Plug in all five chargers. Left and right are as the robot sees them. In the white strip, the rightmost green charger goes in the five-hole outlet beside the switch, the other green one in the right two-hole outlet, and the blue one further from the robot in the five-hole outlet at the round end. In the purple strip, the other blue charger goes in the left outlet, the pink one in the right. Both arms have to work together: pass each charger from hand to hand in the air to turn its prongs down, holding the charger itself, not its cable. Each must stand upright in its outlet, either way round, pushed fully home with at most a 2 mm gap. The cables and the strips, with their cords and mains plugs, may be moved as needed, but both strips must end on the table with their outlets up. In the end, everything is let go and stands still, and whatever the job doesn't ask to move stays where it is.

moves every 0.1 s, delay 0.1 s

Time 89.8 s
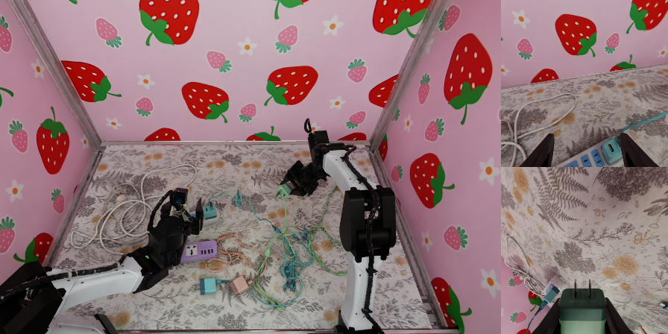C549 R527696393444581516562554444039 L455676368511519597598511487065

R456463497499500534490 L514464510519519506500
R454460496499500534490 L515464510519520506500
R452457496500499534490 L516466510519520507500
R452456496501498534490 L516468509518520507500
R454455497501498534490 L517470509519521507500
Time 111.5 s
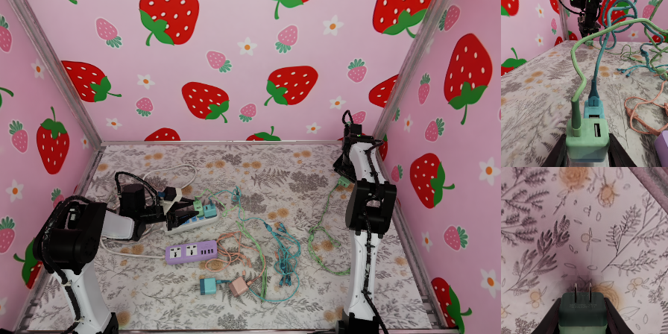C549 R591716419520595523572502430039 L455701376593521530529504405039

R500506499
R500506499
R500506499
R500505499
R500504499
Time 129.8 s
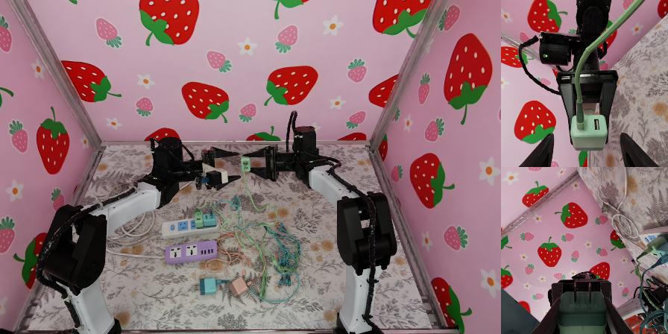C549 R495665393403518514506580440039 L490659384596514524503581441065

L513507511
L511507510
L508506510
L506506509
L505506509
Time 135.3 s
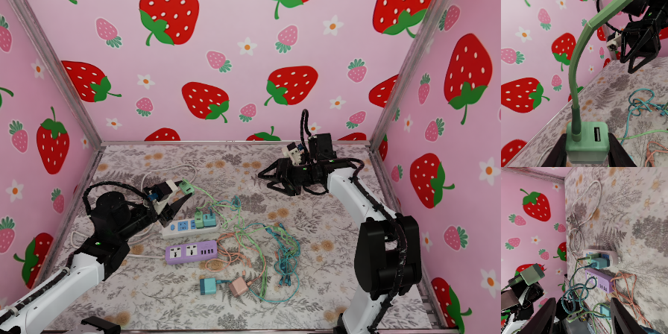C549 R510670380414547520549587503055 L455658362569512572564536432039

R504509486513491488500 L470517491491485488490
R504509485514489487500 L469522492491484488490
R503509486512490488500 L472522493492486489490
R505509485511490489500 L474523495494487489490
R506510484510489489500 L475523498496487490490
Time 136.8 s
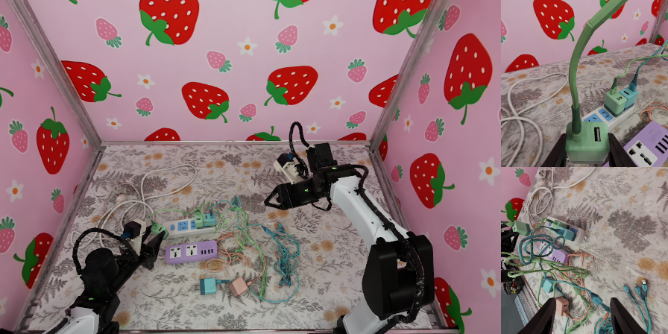C549 R516676366430569517566554553055 L432690350542521588590502457039

R501505495501497497500 L496506500498497499490
R500504496500497498500 L496505500498498499490
R499503496 L497505500
R499502496 L497504500
R499502498 L498502500
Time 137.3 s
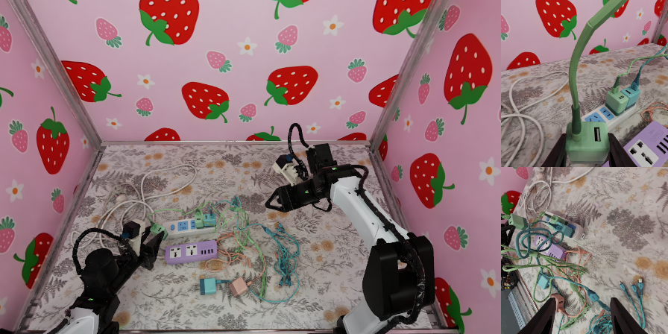C549 R516677365431571516565551556055 L432691349541522589591500458039

hold
hold
hold
R501501498500498499500 L501500503501497500490
R503501496501496498500 L503500507501494500490
R506502490503490495500 L507502515501487500490
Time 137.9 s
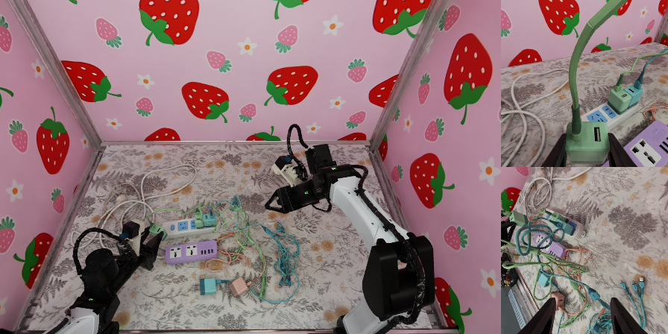C549 R516677364431571514565551557055 L431692350539523589592499460039

R509502486506486493500 L510500521502481500490
R512502482507482491500 L507495529505474499490
R514501481509479491500 L502485537509468498490
R515499479510478490500 L500474542513465496490
R516498478510477490500 L501473541513464496490
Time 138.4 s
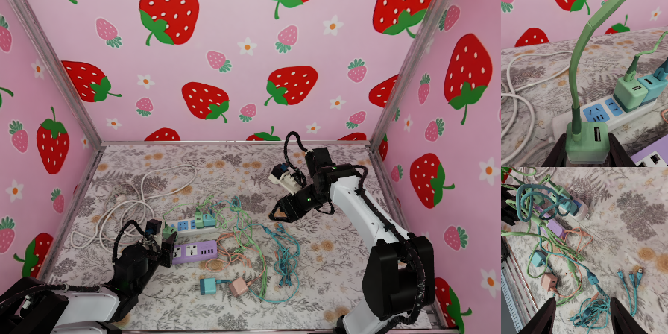C549 R518680358436577505556542571055 L438702356520533592597503477039

R516497478510477490500 L502480531511467495490
R517497477510476490500 L503487522509470496490
R517497477510476489500 L502496507506478497490
R517498477510477489500 L503500498504484498490
R517498476509477489500 L501499495503490499490
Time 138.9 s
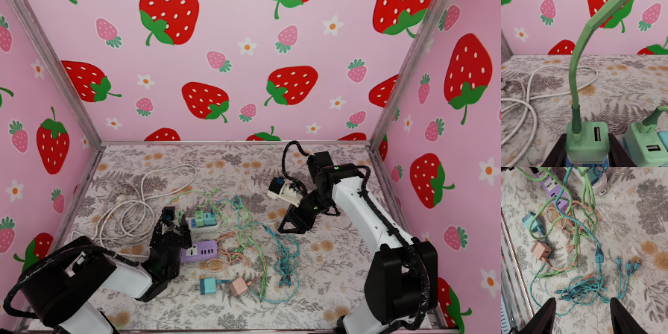C549 R523681351446584497537527589055 L442699366491525597600502508039

R517500476509477489500 L501497497503493499490
R517502473507476489500 L500496500502495499490
R517505472506476488500 L502497501501497500490
R517505472506477488500 L504498501
R516505474505479489500 L504498501
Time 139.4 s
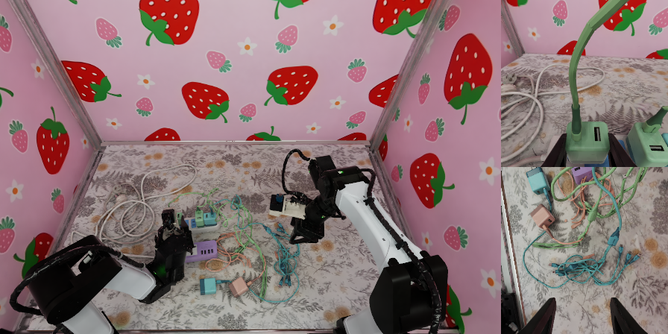C549 R529680343458591496513511599055 L442699364485523596599501515039

R514504478503483491500 L503500501
R512504482502486492500 L501502500
R510504484501489493500 L501503500
R509504484501490494500 L500503499
R509502485501491495500 L500502500
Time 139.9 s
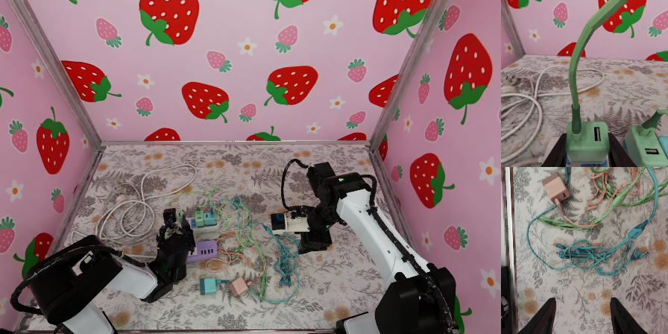C549 R532681338468595495493503600055 L443698365484522596599501516039

R508502487500493496500
R507502487500493495500
R507503486499493495500
R506503488498495496500
R505502490498497497500
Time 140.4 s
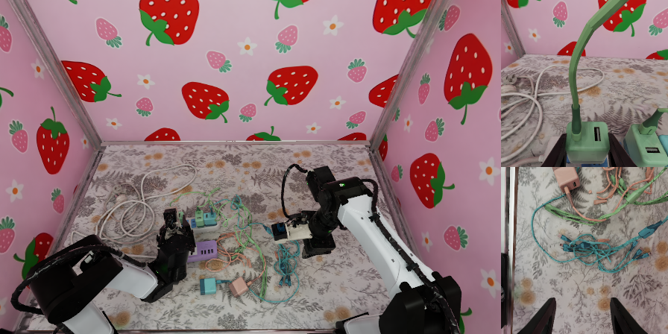C549 R534682335473596496484499599055 L443699365484523596599501516039

R504502492497499498500
R503501493497500499500
R503501493497500499500
R503501493497501499500
R502501494
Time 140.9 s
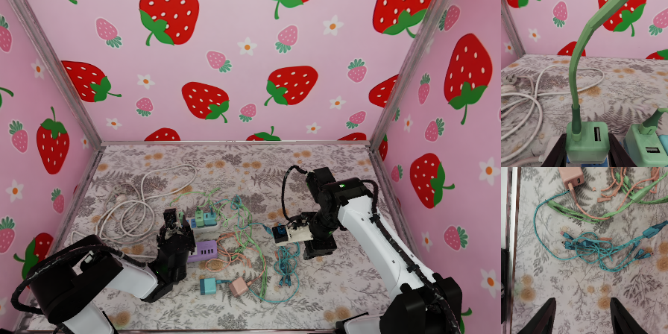C549 R534682334475597495481500598055 L443699365484523596599501516039

R502501496
R501500498
hold
hold
hold
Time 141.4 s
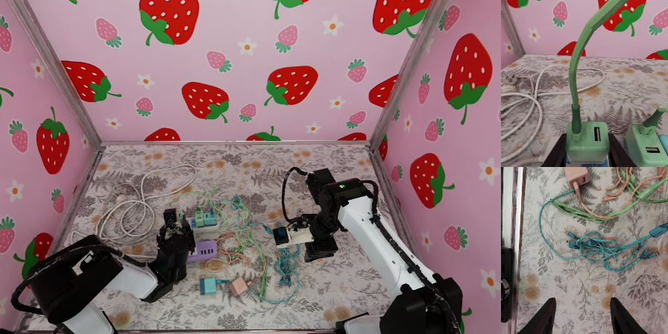C549 R535682333475597493481502598055 L443699365484523596599501516039

hold
L504501500
L506502499
L508503500
L509501500
L505500500
L501499500502498498490
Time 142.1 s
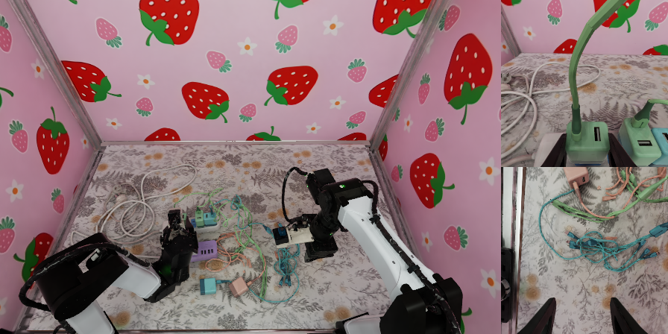C549 R535682333475597493482502598055 L445700365486524596599503514039

L498499500502497498490
L498498500502497498490
L498498500503498498490
L499499500502498498490
L499501500502498498490
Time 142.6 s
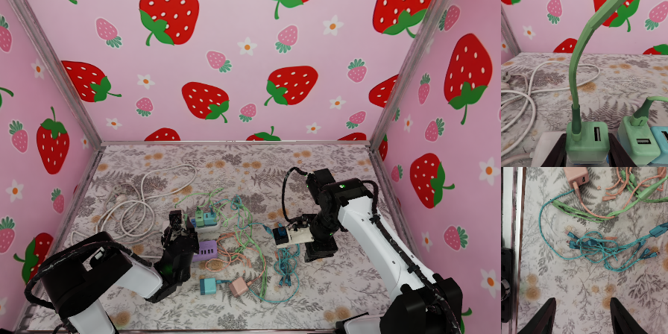C549 R535682333475597493482502598055 L446701365486524596599503514039

L499502499
L499502499
L499500499502499498490
L499499500502499498490
L499500499502499498490
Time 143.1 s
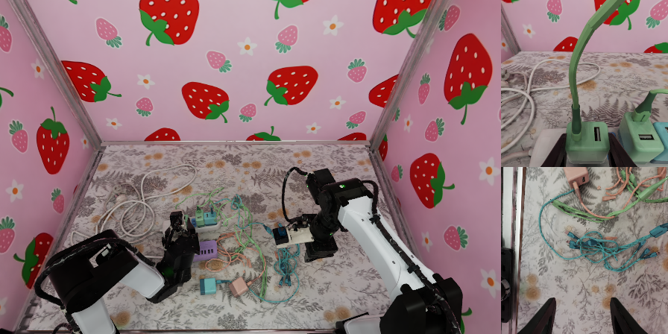C549 R535682333475597493482502598055 L446703365485524596599503515039

hold
L498500499
L498500498
L498500498
L498500498
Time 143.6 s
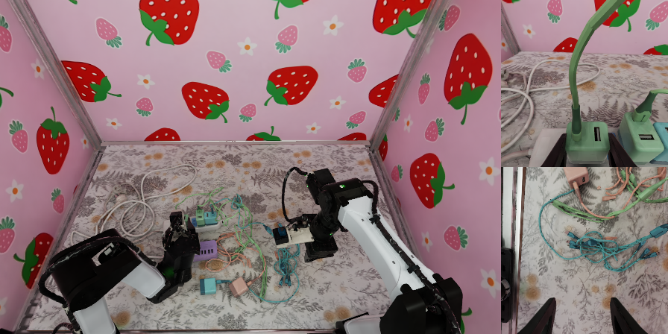C549 R535682333475597493482502598055 L446703365485523596599502515039

L498500498
L498500498
L498500498
hold
hold
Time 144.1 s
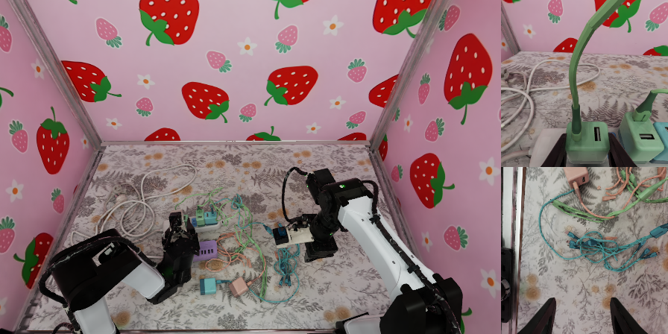C549 R535682333475597493482502598055 L446703365485522596599501515039

L499501500
L499502500
L500503500
L500504500499499501490
L499507499498500502490
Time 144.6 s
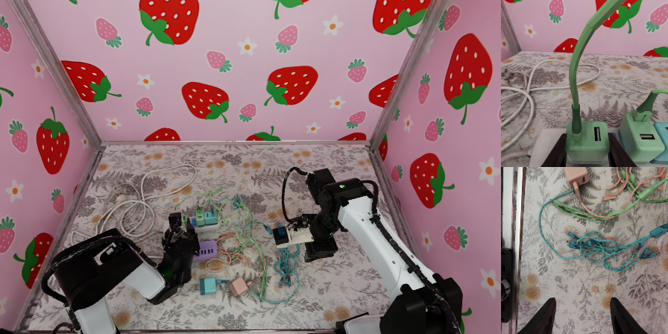C549 R535682333475597493482502598055 L446703365485522596599500515039

L499511499497500503490
L498514498495501505490
L498517497494501506490
L497521496492502507490
L497524495491502509490
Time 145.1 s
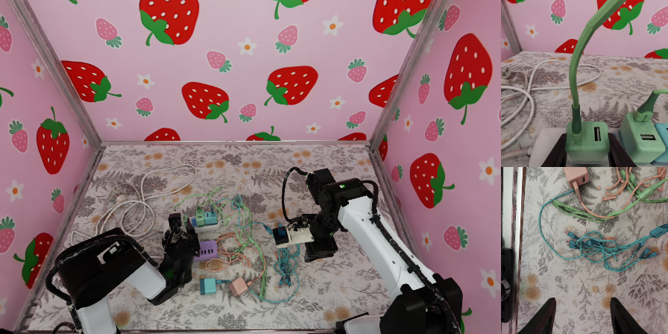C549 R535682333475597493482502598055 L446703365484521597599499516039

L496527494489503510490
L496530493488503511490
L496529493488503511490
L496529493488503511490
L497525494489503509490
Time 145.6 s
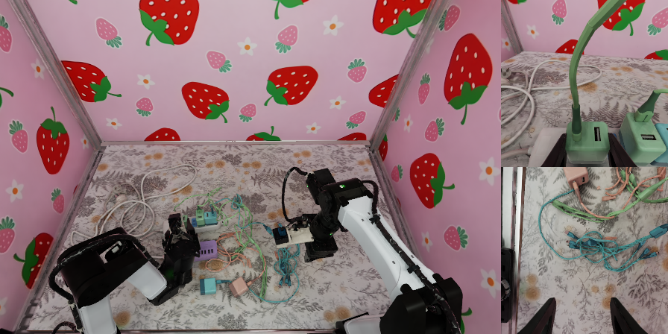C549 R535682333475597494482502598055 L445703365484520597599499517039

L497521495490503508490
L497520496491503508490
L498516497492502507490
L499513498494502505490
L500511498494502505490
L500508499496502504490
L501504500497502503490
L501504500497502503490
L501504500497502503490
L501504500497502503490
L501504500497502503490
L501504500497502503490
L501504500497502503490
L501504500497502503490
L501504500497502503490
L501504500497501502490
L501504500497501502490
L501504500
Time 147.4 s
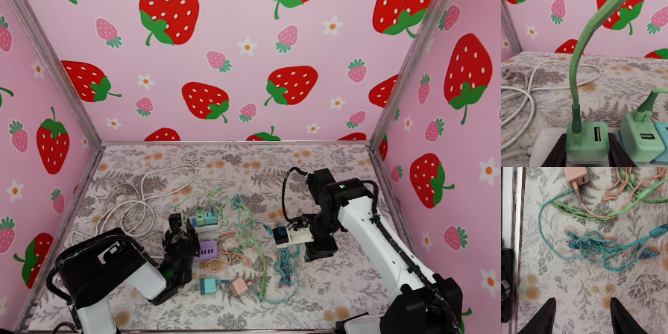C549 R535682333475597494482502598055 L446703365484521596599500516039

L501504500
L501504500
L501504499
L500504499
L500503499
L500503500
L500503499
L500503499
L500503500
L499503500
L499503500
L499506499498501502490
L498509498497501502490
L498513497496501503490
L497516496495502505490
L496519495493502506490
L496523494492502507490
L495525494491502507490
L495527493491503508490
L495527493491503508490
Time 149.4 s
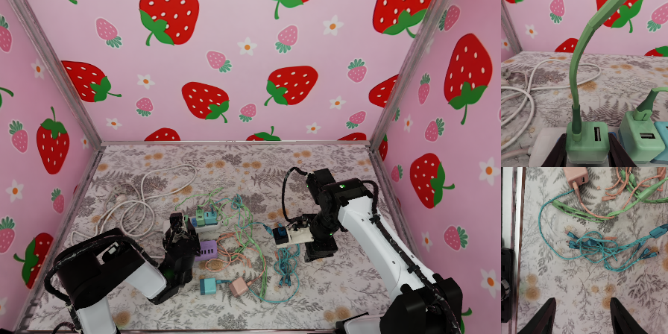C549 R535682333475597494482502598055 L446703365484522596599501516039

L495526493491502508490
L495519494493501506490
L496514496495501505490
L496513496495501505490
L497509497496501504490
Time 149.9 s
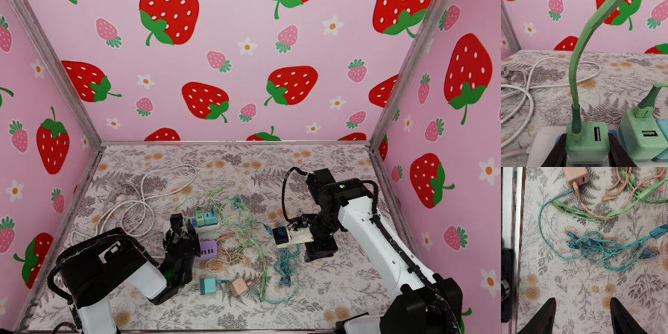C549 R535682333475597494482502598055 L446705365485523596599501515039

L498506498498501502490
L498504498
L499501500500500501490
L499497501501500499490
L499497501
L499498500
L499498500
L499498500
L499498500
L499498500
L499498500
L499498500
L499498500
L499498500
L499498500
L499498500
L499498500
L499498500
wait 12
L500499501501499500515
L500499501501499500515
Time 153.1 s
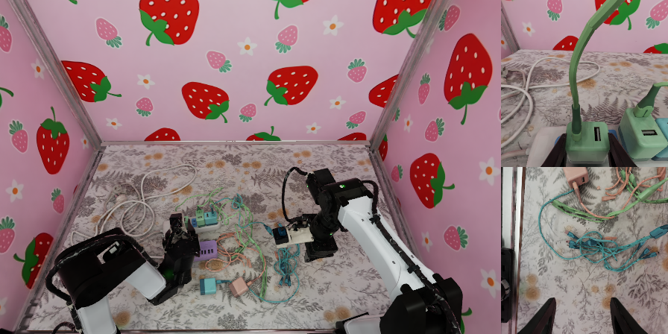C549 R535682333475597494482502598055 L446705364486523596599501515039

L500499501501499500514
hold
hold
hold
L501497496
L502496491
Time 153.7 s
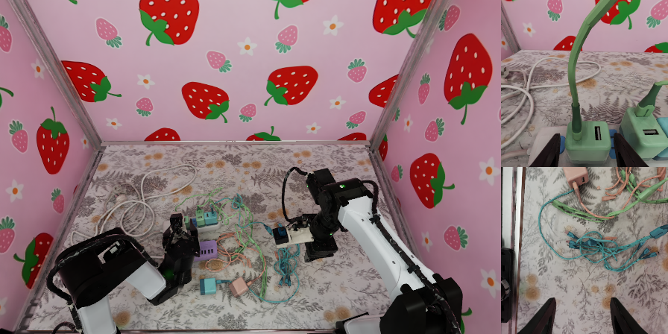C549 R535682333475597494482502598055 L445705364485523596599502515053

L493489482
L485483474
R498501499 L476472476501502498500
R497501498500499500500 L473468481500505498500
R497502498 L478477487499506500500
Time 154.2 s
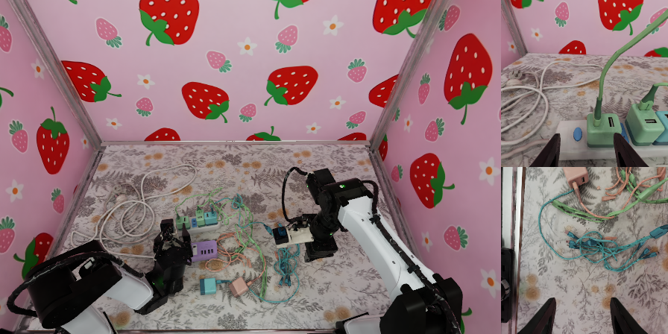C549 R535682333475597494482502598055 L441698357486520597599500515053

R485507490500496500500 L485478492497513502500
R474512483500493500500 L493479495494521505500
R478511485500494500500 L498487496494519505500
R477512486500496500500 L505490496494520506500
R474514486500496500500 L511500496491522508500
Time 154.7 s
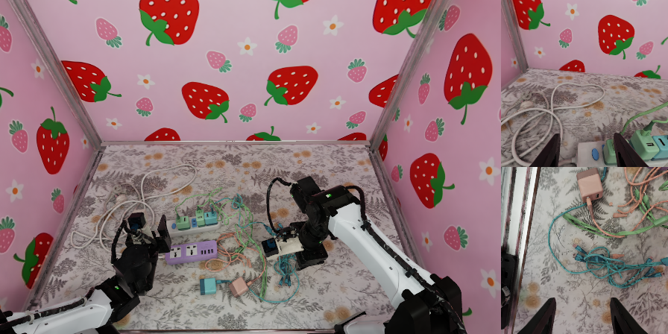C549 R528685328476597491473502596055 L432682355496514599600494505053

R466517481500494500500 L509493496492524507500
R474513485500496500500 L508484497496519502500
R473513491501497500500 L512482497497520502500
R469515492501496500500 L513485497496521503500
R463520490500493499500 L509481497496521502500
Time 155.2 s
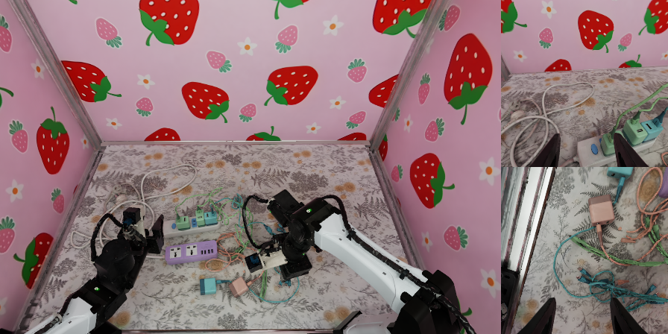C549 R517688321476597490464501593055 L431679354513521597599500487053

R459523494499492499500 L510478496499519500500
R459522502500492499500 L514482495499517500500
R460518507501492500500 L514490494499515500500
R467510509502494502500 L512491495499511500500
R472509508502496502500 L508489496501508499500
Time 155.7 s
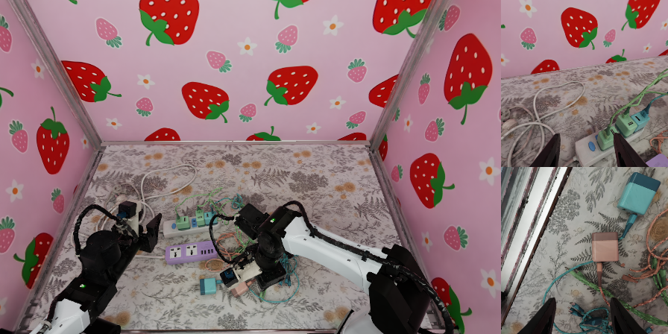C549 R502696318480597484452504587055 L431675354526525593596500473053

R477510506502496502500 L508486497502506499500
R478512505501496501500 L505486498503505498500
R481511505501496501500 L504486499503504498500
R483509505501497501500 L504485499503503498500
R485507504501497501500 L504487499503503499500
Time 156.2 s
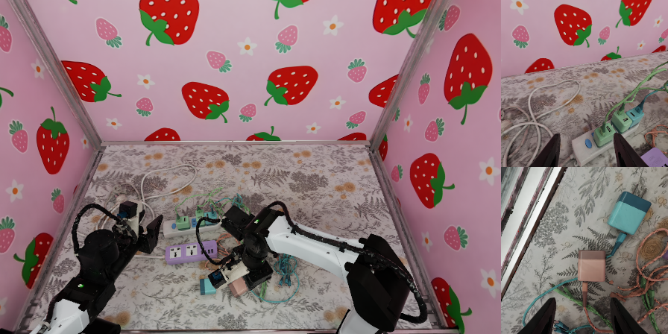C549 R495700320480597484448503585055 L432675353530525592595500469053

R488505503 L503492499
R490506502 L502498499
R492508501
R492510500
R493510500
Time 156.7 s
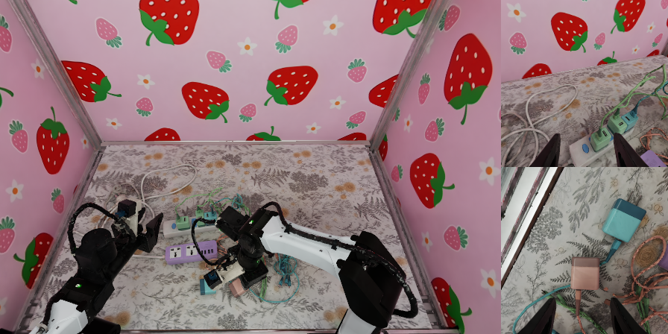C549 R492702320479597485446502584055 L433672353532523592594500467053

R495509500
R497508499
R499507499
R499507499
R499507499
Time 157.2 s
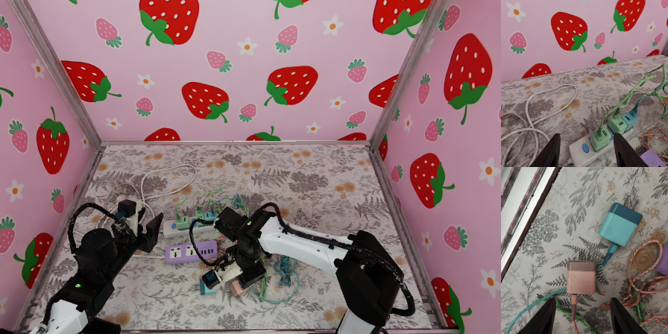C549 R491702321479597485446501584055 L433672353532523592594500467053

R499506498
R500504499
R501502499
R502502500
R502502500
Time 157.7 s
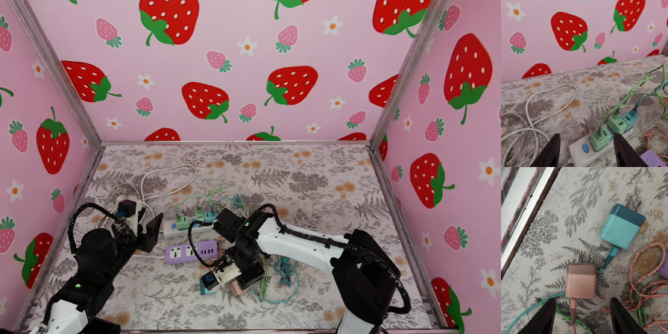C549 R490704320479597485445502584055 L433672353532523592594500467053

hold
hold
hold
R499504499501501498500
R498507498503502495500
R495516497505504491500
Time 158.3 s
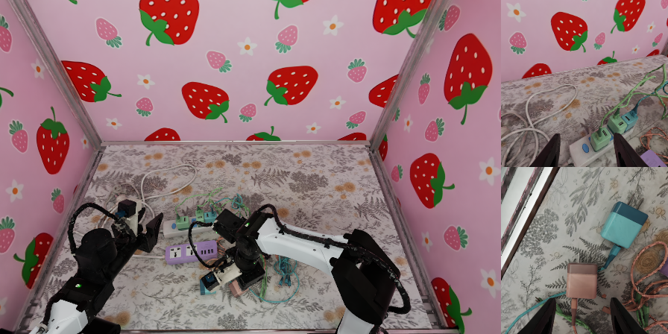C549 R491705320481597485445502584055 L433672353532523592594500467053

R494520496507505490500
R495516499506506492500
R496513502505505495500
R497511504504504497500
R497512502503503498500
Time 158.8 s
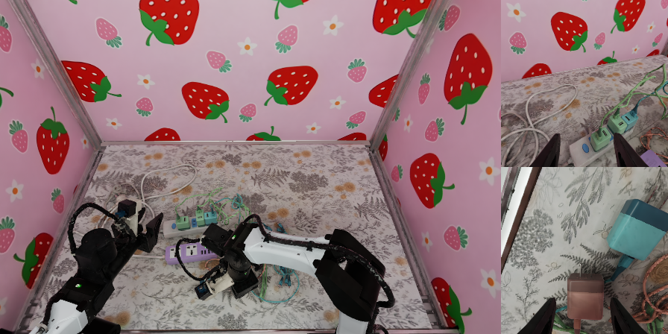C549 R489711318490599490448503586055 L433672353532523592594500467053

R498512500502502498500
R498508500
R497507501
R497507501
R498509500
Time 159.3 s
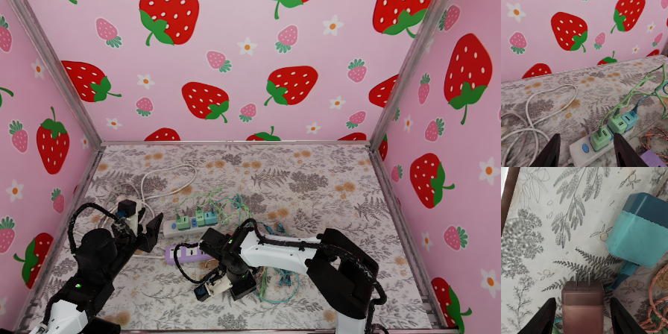C549 R489715319492599493451503587055 L433672353532523592594500467053

R498507499
R498504499
R497501500
hold
hold
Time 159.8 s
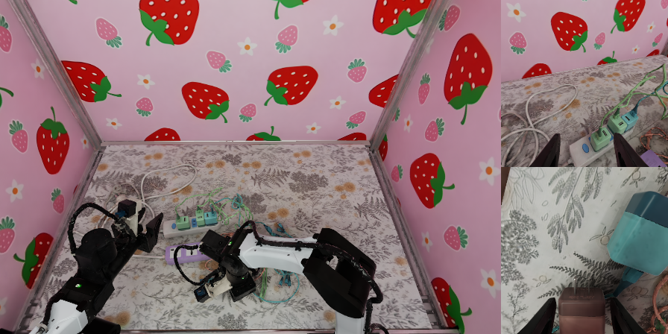C549 R488717319492599493451502587055 L433672353532523592594500467053

hold
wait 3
R500500500501500500460
R500500500501500500460
R500500500501500500461
R500500500500500500461
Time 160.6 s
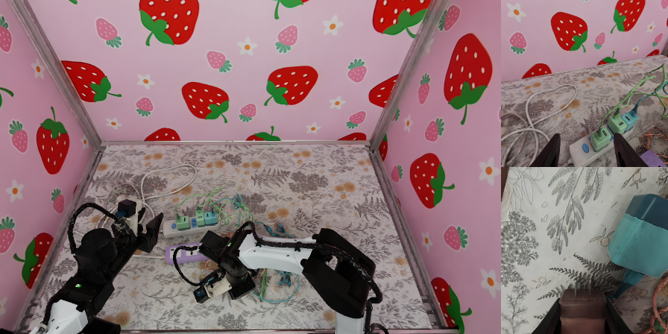C549 R488717318493600493451502587039 L433672353532523592594500467053

R500499500500500500461
hold
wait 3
R501495498499501500490 L500500500500499500512
R503490495499502500490 L500500500500499500512
R506478489496504501490 L499500501500499500507
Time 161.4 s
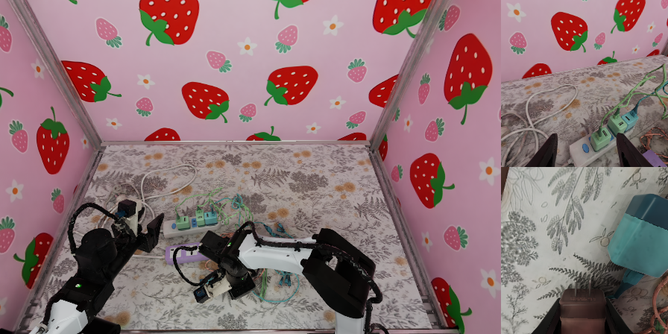C549 R488717318493600493451502587039 L433672353532523592594500467061

R509467483494506501490
R512461481491510502490
R513461481488513503490
R514468484484517503490
R515473486481519503490
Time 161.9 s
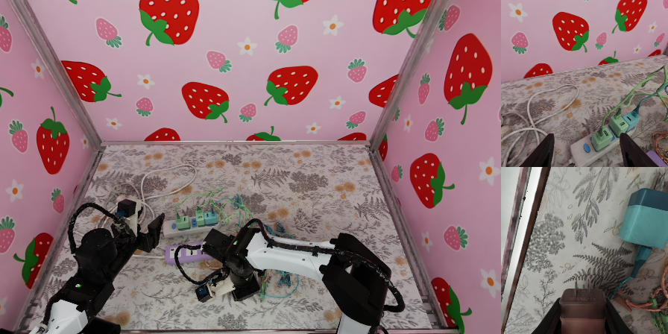C549 R492709314491599488459507591039 L432672353531523592595500468065

R516475489480521504490
R515475488480521504490
R515475486479521505490
R517477484478521504490
R518479482478521503490
